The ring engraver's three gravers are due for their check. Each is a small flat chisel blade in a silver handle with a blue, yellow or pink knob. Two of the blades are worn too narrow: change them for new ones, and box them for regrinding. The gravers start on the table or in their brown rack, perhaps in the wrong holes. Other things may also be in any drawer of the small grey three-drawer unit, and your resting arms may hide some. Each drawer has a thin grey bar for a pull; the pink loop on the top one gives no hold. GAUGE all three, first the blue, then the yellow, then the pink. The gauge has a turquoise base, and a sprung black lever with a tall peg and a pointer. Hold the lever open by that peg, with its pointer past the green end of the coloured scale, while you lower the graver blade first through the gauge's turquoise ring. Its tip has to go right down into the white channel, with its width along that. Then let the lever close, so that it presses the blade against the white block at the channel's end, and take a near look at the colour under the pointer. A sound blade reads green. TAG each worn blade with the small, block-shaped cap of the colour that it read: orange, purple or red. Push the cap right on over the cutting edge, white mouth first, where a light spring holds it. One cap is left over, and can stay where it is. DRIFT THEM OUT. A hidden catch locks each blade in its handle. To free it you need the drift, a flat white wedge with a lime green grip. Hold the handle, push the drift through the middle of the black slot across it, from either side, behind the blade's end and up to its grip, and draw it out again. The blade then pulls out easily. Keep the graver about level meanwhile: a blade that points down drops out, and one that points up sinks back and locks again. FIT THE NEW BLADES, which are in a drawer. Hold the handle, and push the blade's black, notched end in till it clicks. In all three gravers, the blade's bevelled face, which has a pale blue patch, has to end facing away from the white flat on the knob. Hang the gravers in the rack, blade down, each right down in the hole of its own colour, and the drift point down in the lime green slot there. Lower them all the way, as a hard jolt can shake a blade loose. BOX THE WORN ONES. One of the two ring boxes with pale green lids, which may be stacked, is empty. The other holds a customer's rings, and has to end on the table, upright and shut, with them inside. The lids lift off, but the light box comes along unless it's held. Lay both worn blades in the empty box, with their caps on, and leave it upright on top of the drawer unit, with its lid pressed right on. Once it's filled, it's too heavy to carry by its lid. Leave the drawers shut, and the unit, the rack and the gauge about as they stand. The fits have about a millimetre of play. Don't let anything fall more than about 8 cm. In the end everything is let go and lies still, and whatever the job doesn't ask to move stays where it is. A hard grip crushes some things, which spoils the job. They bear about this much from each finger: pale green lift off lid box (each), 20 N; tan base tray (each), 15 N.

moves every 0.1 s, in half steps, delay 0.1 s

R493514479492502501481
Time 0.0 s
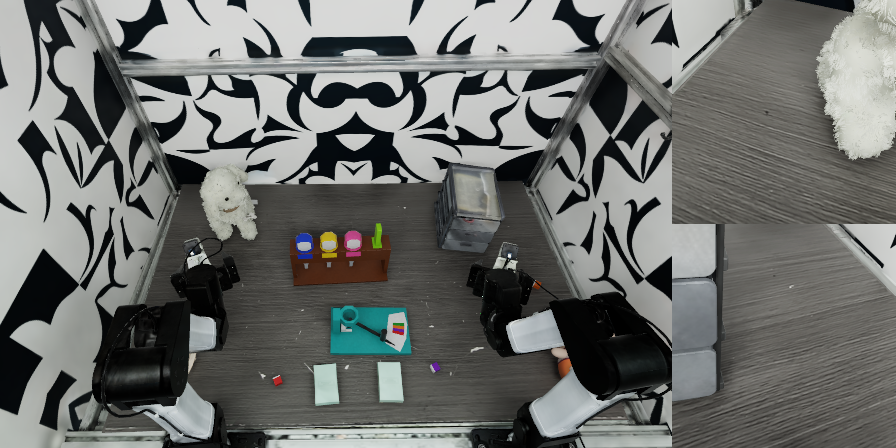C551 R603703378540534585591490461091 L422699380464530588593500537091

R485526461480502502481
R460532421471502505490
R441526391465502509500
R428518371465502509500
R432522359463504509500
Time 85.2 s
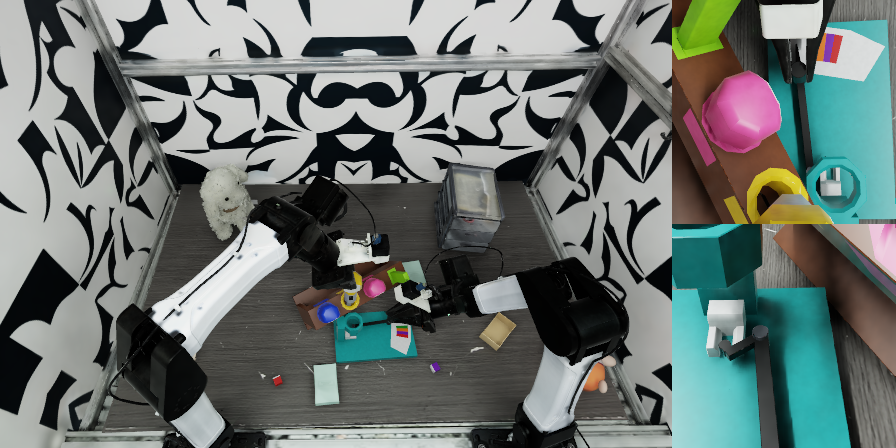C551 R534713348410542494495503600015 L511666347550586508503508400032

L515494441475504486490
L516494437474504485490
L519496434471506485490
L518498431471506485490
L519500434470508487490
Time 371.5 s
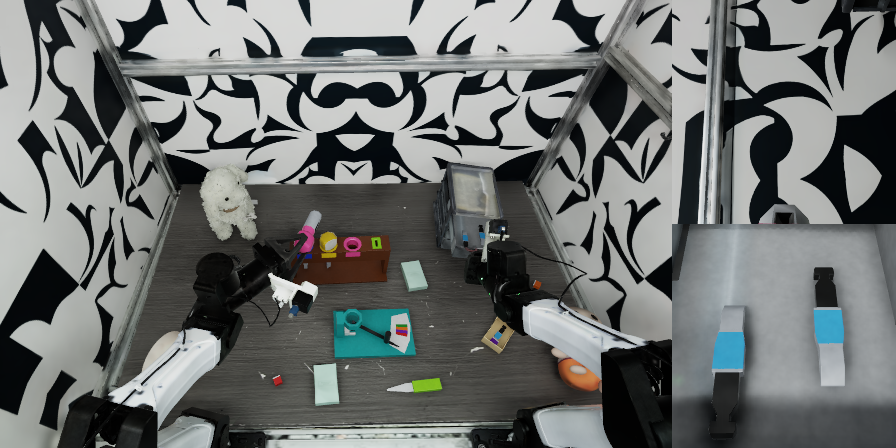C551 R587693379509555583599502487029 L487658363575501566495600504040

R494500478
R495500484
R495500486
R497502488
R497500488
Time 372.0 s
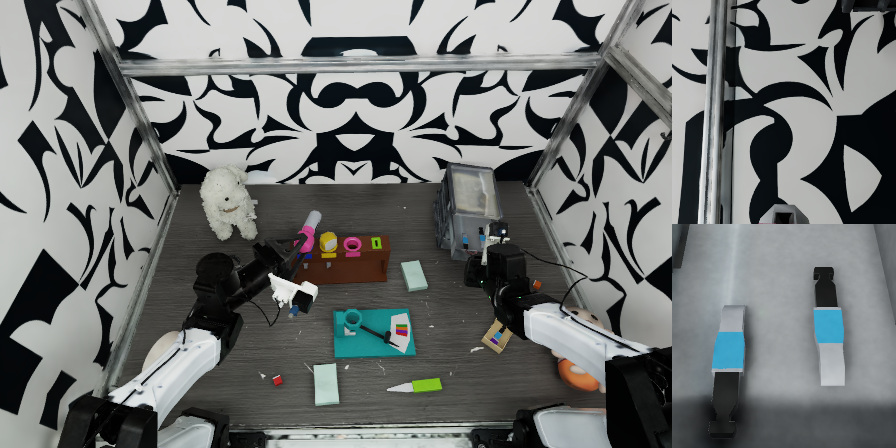C551 R587692377510555583599502487029 L487658363575501566495600504040

R497500488
R497500490
R498500496
hold
hold
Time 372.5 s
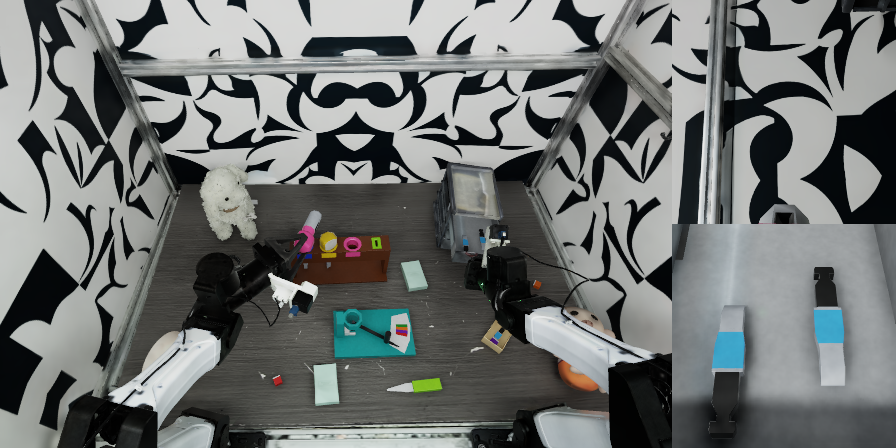C551 R587693376510555583599502487029 L487658363575501566495600504040

hold
R500500500502498501514
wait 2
R499500502500500500491
R500498503500500500491
R502498501500500500494
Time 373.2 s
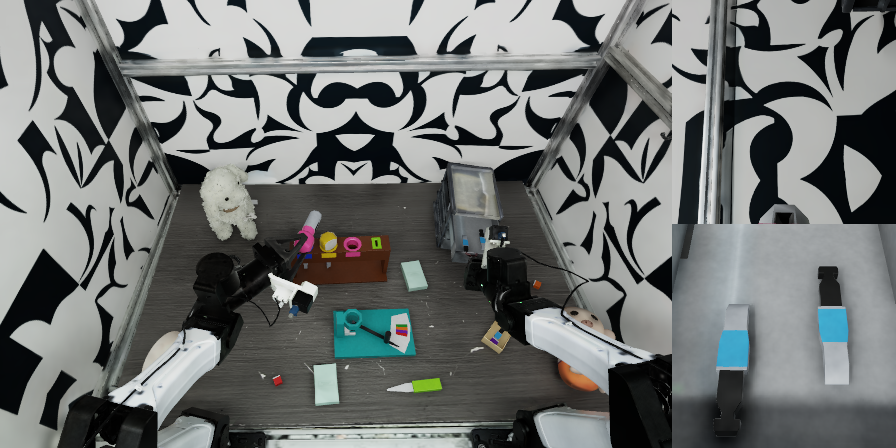C551 R586693375509555583599502488036 L487658363575501566495600504040

hold
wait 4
R501502498498500499508
R501502496497500500508
R501498486493500499505
R501496473488500499500
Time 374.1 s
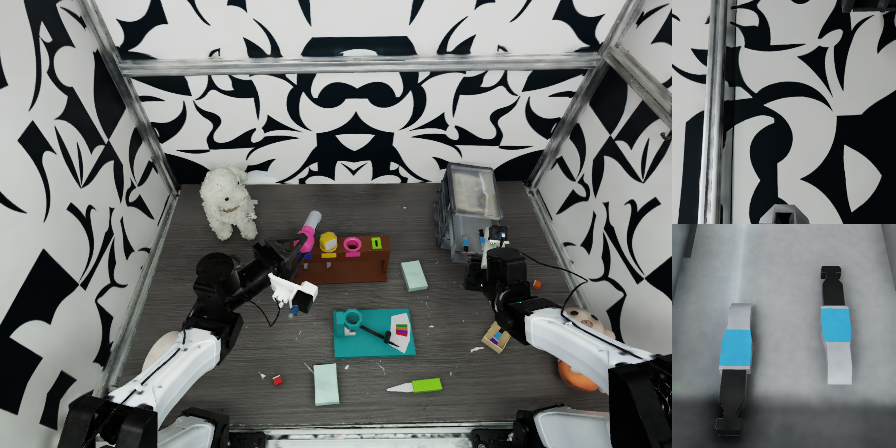C551 R586693375508555583599502489040 L487658363575501566495600504040

R503476467480502497500
R506460466475502496500
R509446485462502496488
R515450494451502495488
R521476509436504494493
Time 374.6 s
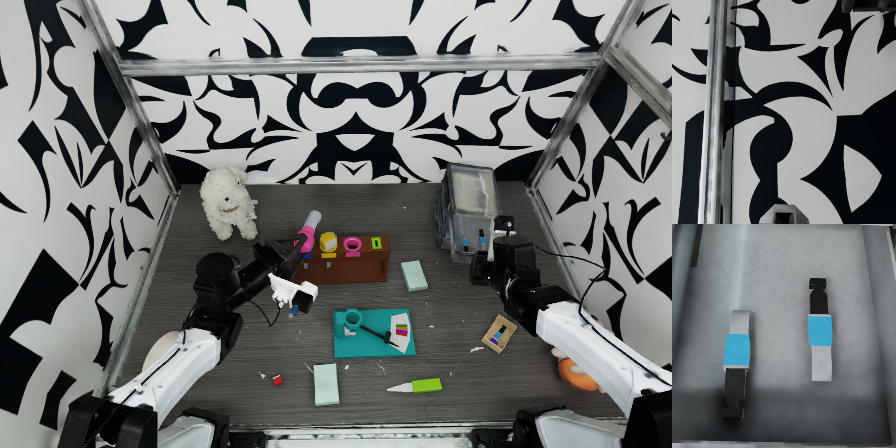C551 R587682373509561578599500489033 L487658363575501566495600504040

R529508512425504492500
R529544512423504491500
R525556510428502492500
R519554502444502494500
R514544501458502495500
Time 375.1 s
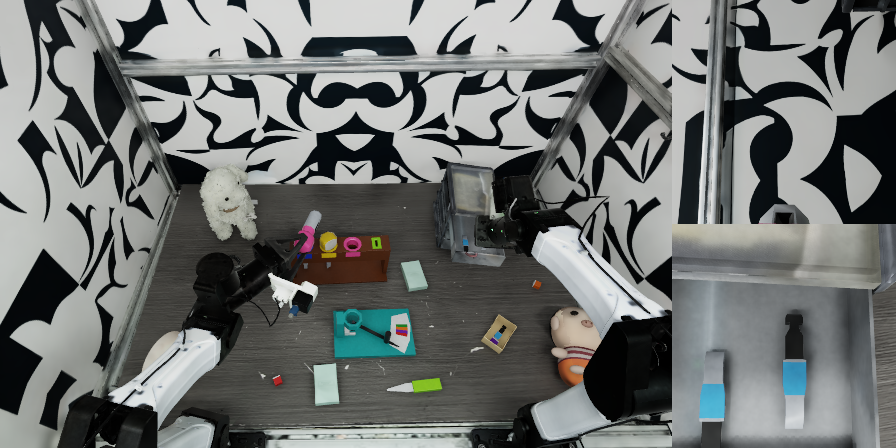C551 R590678384513583555599493487029 L487658363575501566495600504040

R511534493471502498500
R511524493481502498500
R509518492486502499500
R508516493488502499500
R506514495490502497500
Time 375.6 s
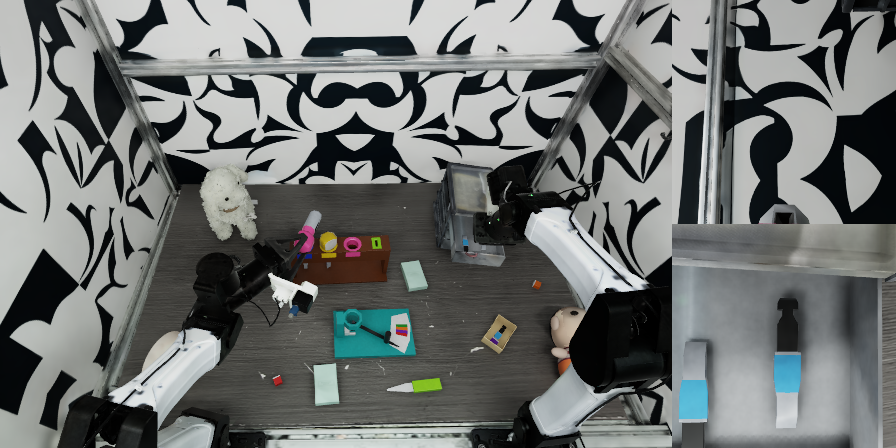C551 R591681385514588545599491488029 L487658363575501566495600504040

R506514495491502498500
R506514495491502498500
R506512495491502498500
R506510495491502498500
R504506495
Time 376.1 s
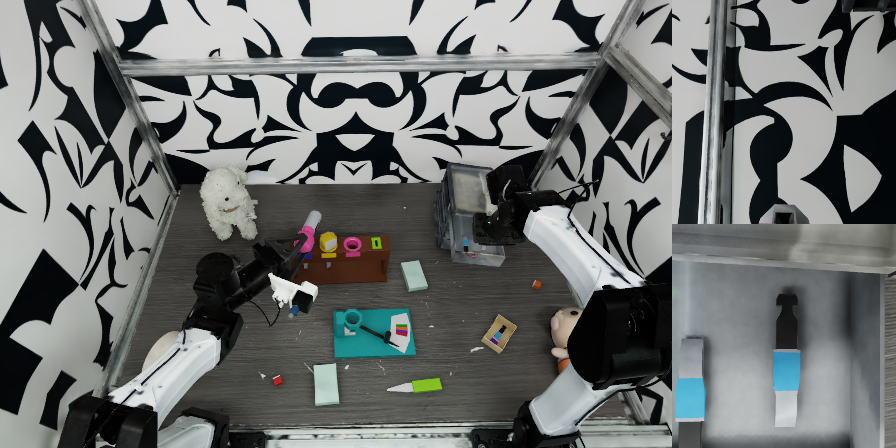C551 R591682385514589543599490488029 L487658363575501566495600504040

R504502495
hold
hold
hold
hold
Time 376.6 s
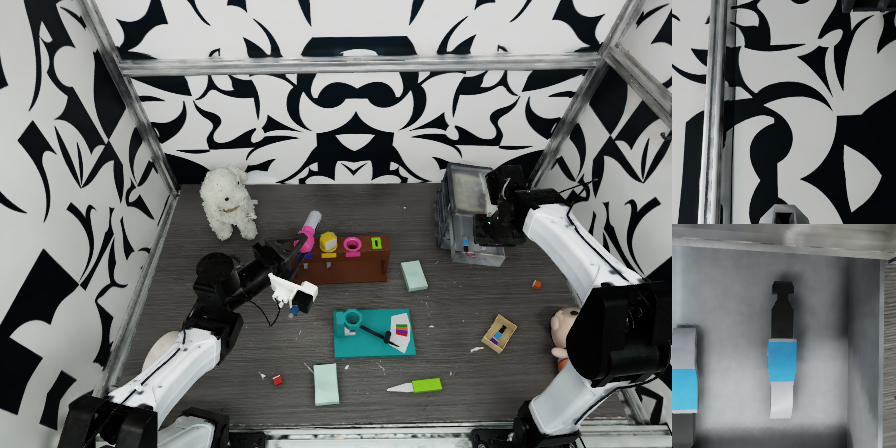C551 R592683384515590540599490488029 L487658363575501566495600504040

hold
R504504518503500500500
R506510535506500499500
R508528552510500500500
R509540563513500500500
R507546546510498500500
R504550524506498499500
R501540508
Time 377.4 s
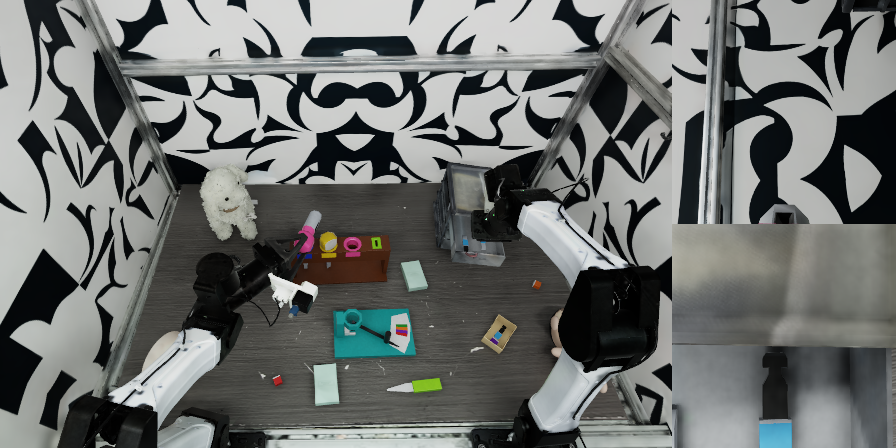C551 R594688392515589543598490486029 L487658363575501566495600504040

R498532503500498500500
R499520504
R499518502
R498518499
R498518496
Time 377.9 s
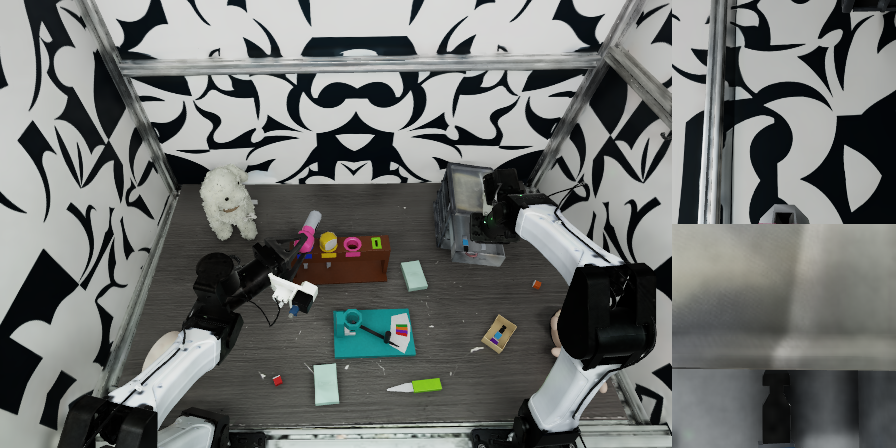C551 R594691393515588544598490486029 L487658363575501566495600504040

R500524497
R498528499494498501500
R500530500493498499500
R499528502494500501500
R499522502
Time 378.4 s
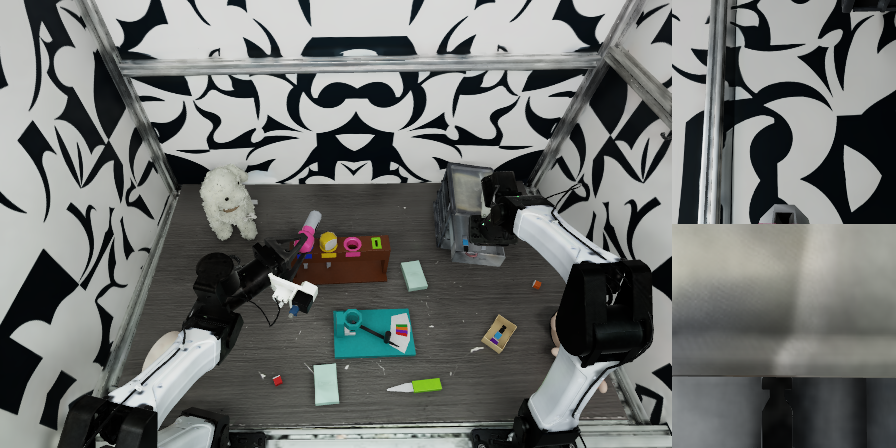C551 R594694393516589542598489486029 L487658363575501566495600504040

R499518504497500500500
R499514502
R499512502
R499506502
hold
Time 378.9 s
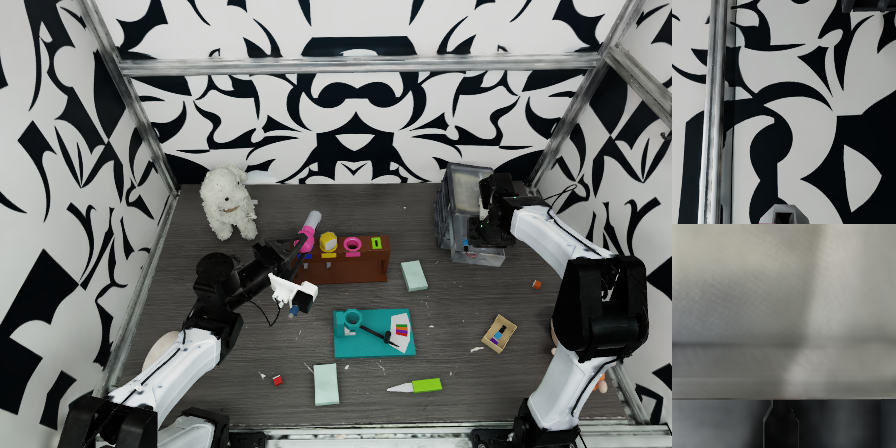C551 R594697393516590540598489487029 L487658363575501566495600504040

hold
hold
hold
hold
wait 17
R500502497497500500493
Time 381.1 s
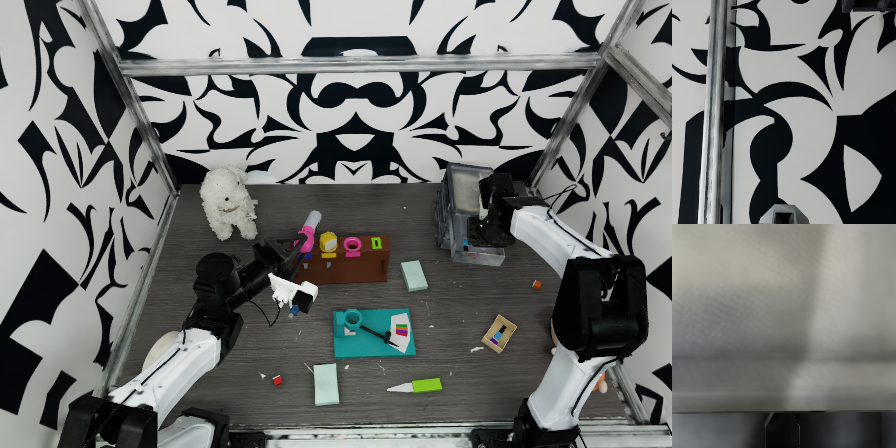C551 R594697394516590541598489486029 L487658363575501566495600504040

R500502497497500500493
hold
R502502497
R502502497
hold
R501500496498500499493
R501500496498500499493
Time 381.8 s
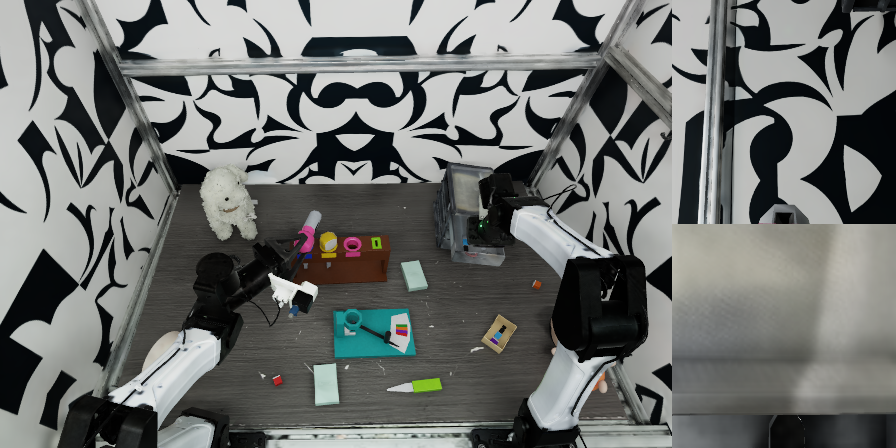C551 R594697394515590541599490487023 L487658363575501566495600504040

R502500497498500499491
R502500497498500499494
R502500497498500499485
R503500500500500500487
R503500500500500500488
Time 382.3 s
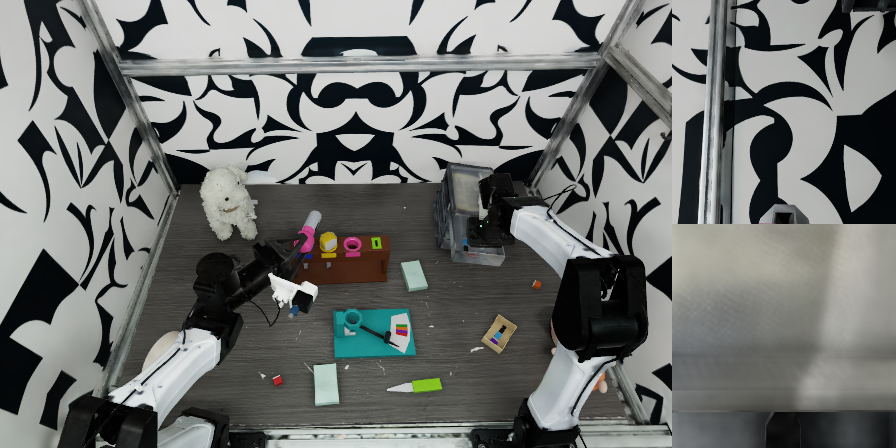C551 R594697394515590541599490487012 L487658363575501566495600504040

R503500500501500498488
R503500500500500500488
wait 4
R499498494 L521496486498516499490
R499494492497500500490 L538492474496530495490
R494478488 L575488452493558489490
R491462485497496500490 L608478437491580485490
R482432484503486500490 L629470425489594481490
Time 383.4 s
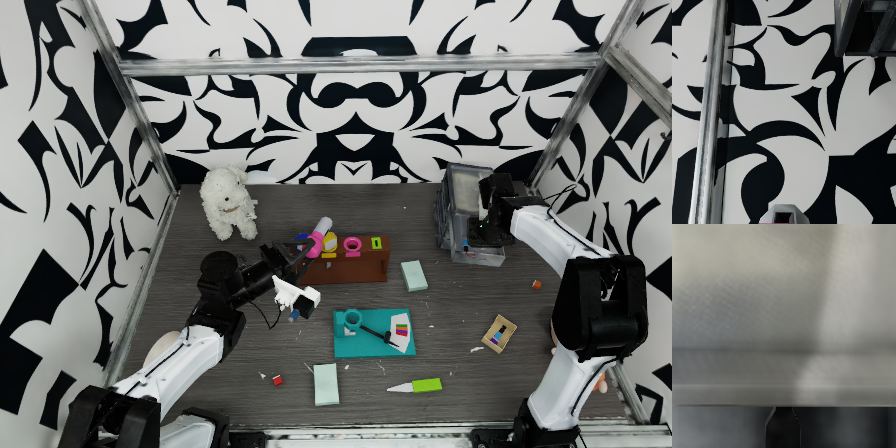C551 R594697393515591539599489487012 L494659360584502554497600501040

R471404488513474500490 L634468419490598480490
R449370488531446499490 L614474429491586483490
R429338493552424502490 L594480441491572485490
R416338491564408499490 L558482461495546491490
R407354489568400497490 L534486479496528495490
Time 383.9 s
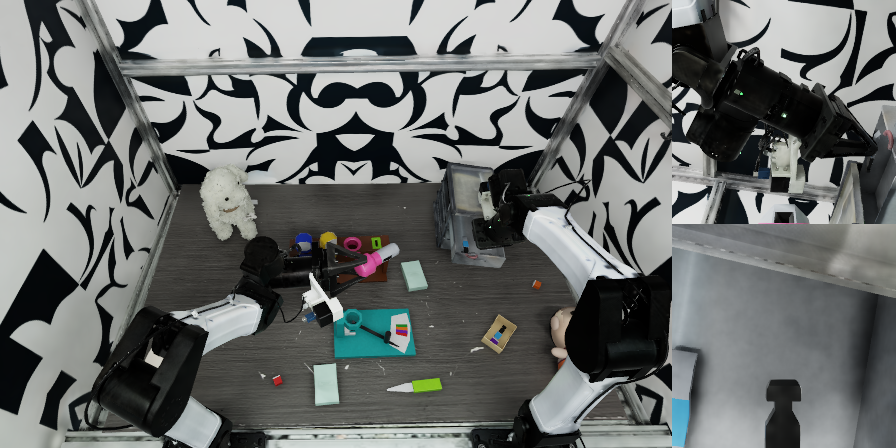C551 R592685386508589545599486508012 L519658348600495502505599491040

R405386492570400491490 L513488490497514498490
R407402493574402486490 L507494498498508499490
R406406490580404481490 L504500501
R407398489589404480490 L503504502
R407388489597408476490 L504504505
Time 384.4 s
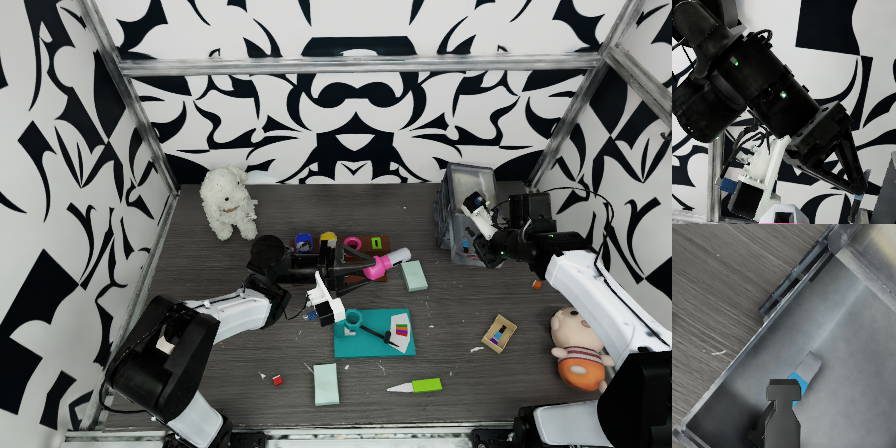C551 R581677377483574565580472553012 L521656346599493493507599491040

R407382486601410475490 L502504507
R408380482606414471490 L502504507
R407378476609416468490 L502502504
R409378467613420466490
R410376463617422464490
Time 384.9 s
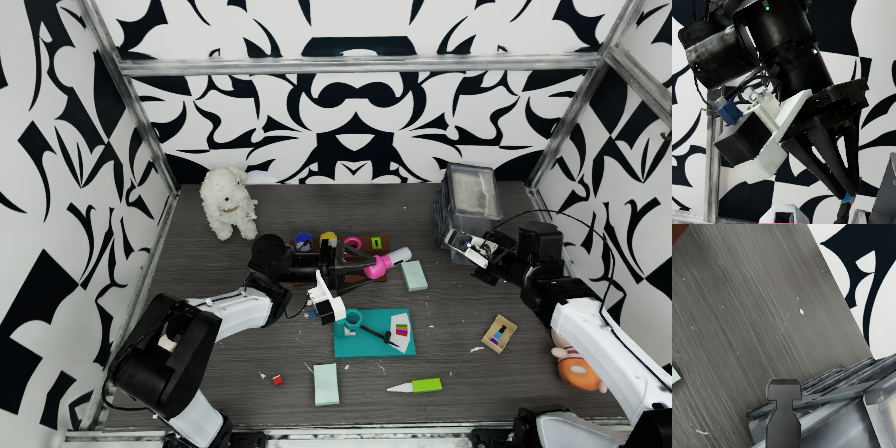C551 R571672371458549576541435564012 L521656347599493493506599490040

R414380458619428464490
R416384452619432464490
R423398453602442473490
R427408454586450481490
R435416460566460490490
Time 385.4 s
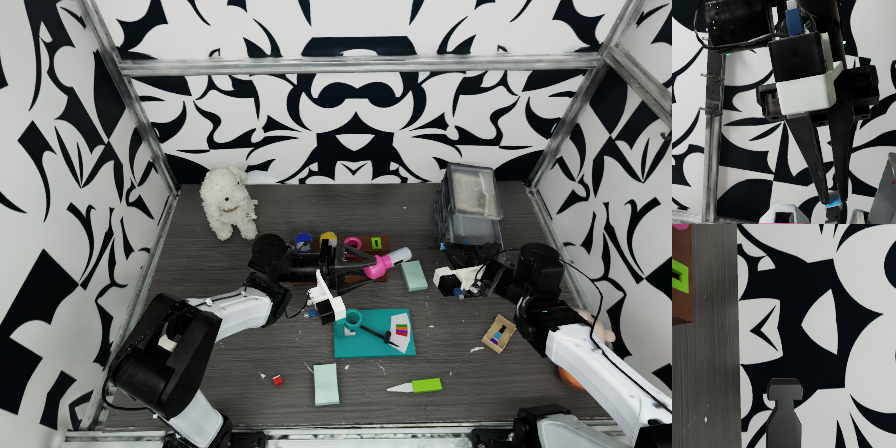C551 R560667366437524574504406534012 L521656347599493493506599489040

R440426463548468497490
R455434470536476503490
R466442476529482505490
R476446482525486507490
R478448483524488506490
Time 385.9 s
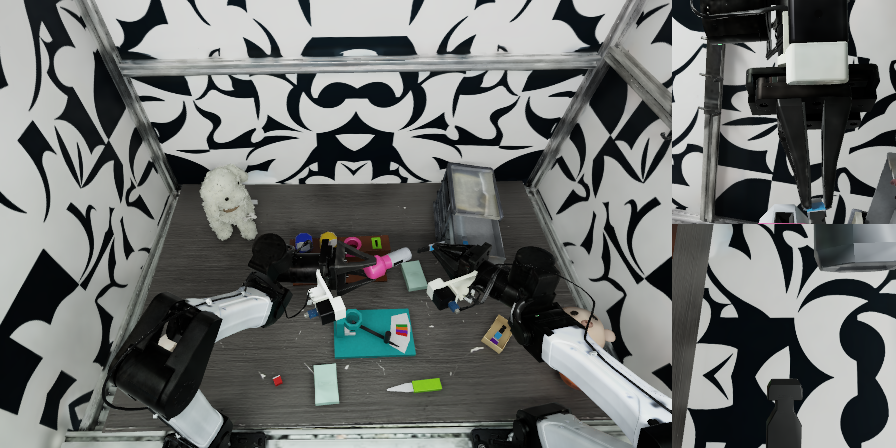C551 R554663363429517569496402520012 L521656347599493493506599489040

R479452481521488506490
R481452482521488506490
R481452482521488506490
R481452482521488506490
R484456485518490506490
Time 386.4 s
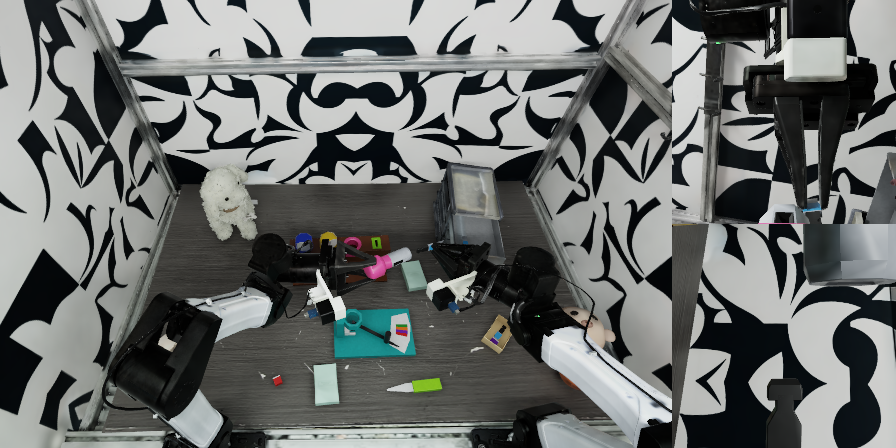C551 R553663363428515568496402518012 L521656347599493493506599489040

R490464490515494504490
R495472494510498503490
R500484497506500502490
R500494500
hold
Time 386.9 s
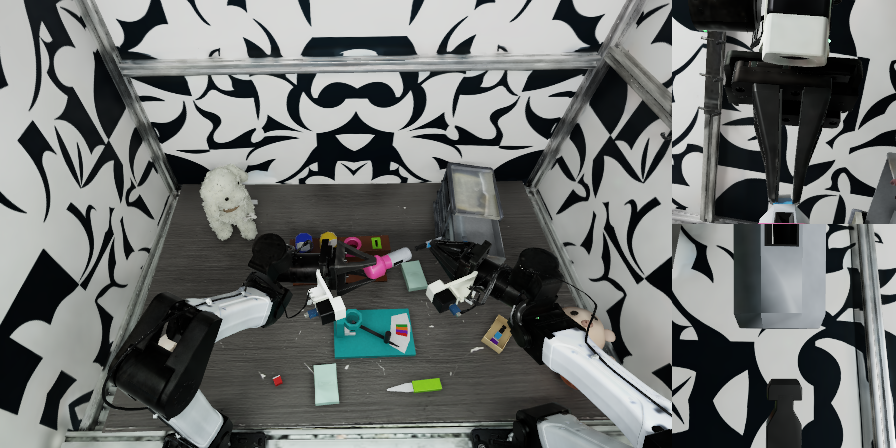C551 R551657361425508565498400510012 L521656347599493493506599489040

hold
R502504501
R502504501
R502504501
R502504501
R502504501
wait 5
R498502499
R497502498500504500490
R492502494503502500490
R490502490
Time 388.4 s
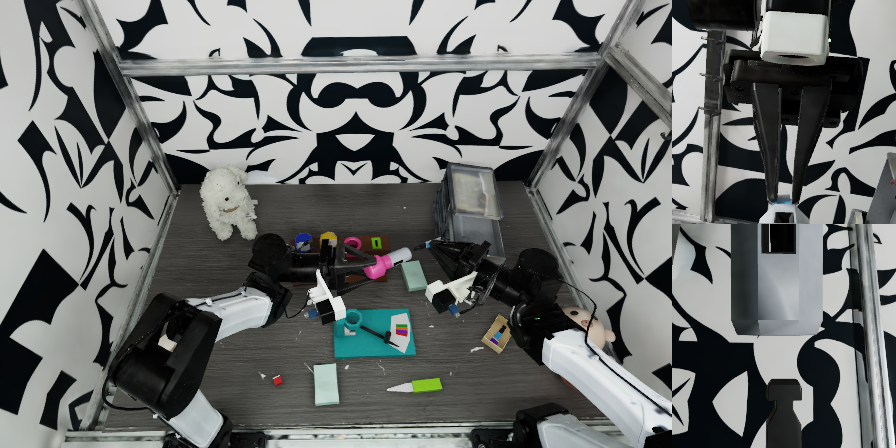C551 R550658361425508565498401510012 L521656347599493493506599489040

R494500495
R498494499
R503492502
R503492502
R502492501
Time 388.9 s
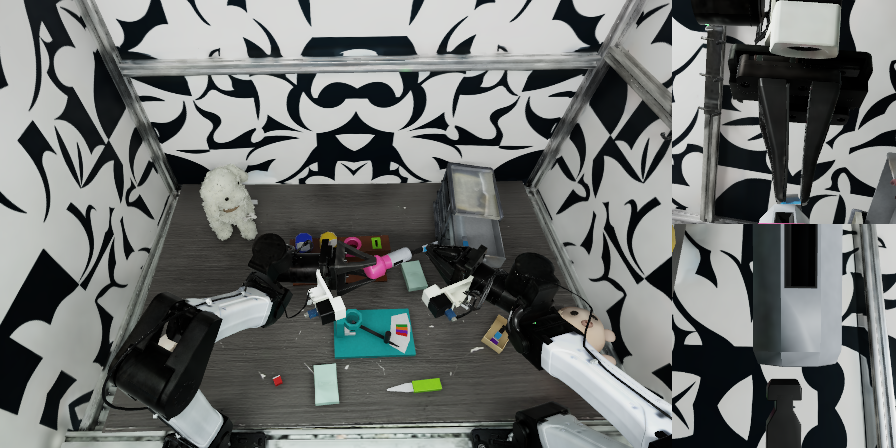C551 R549659360425509565497401510012 L521656347599493493506599489040

R502492501
R502492501
R500494500
R500494500
hold
hold
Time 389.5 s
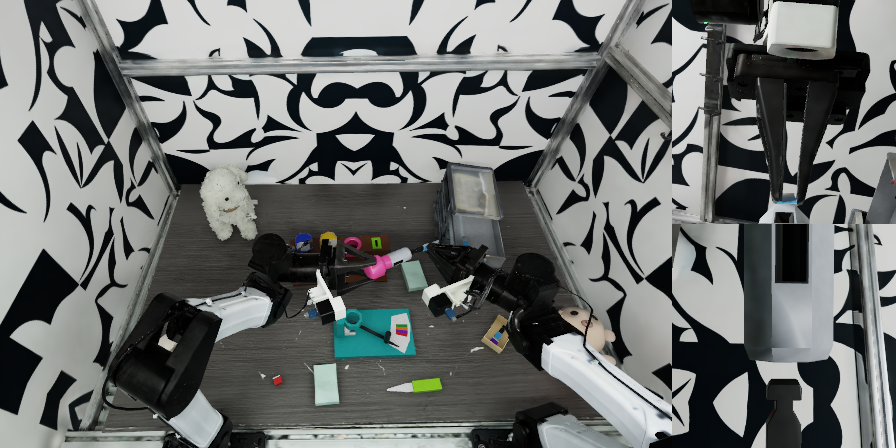C551 R549658360425508566498400509012 L521656347599493493506599489040

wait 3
R497500500
R494502498500498500490
R494500498
hold
R497502500
